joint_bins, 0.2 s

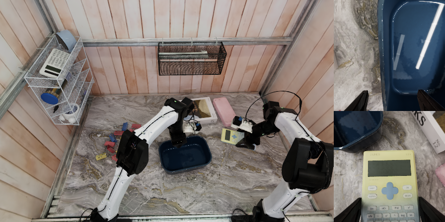R joints -13 100 77 -63 -33 -83, 343 -292 116, 17 52 -84, 94 -34 -2, 79. L joints -39 136 130 -82 3 41, 359 3 88, 0 -6 -100, -98 -18 1, 68. Camera -118 60 886, 64 -1 -77, -3 -100 -1

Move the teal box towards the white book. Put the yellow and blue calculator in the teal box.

141 125 123 133 128 133 195 134 104 98 141 127 113 254
